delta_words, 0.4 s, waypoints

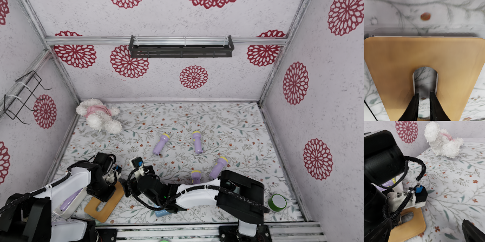R -199 751 341, -71 35 61, 70 24 68, 90. L -323 872 294, 0 100 -2, 90 -1 -44, 17. Camera 887, 1 77 64, 100 -1 0

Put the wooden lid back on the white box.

R right 0 tipaway 0 open 1 L left 15 up 91 away 4 tipaway 1 tipleft 1 open 9
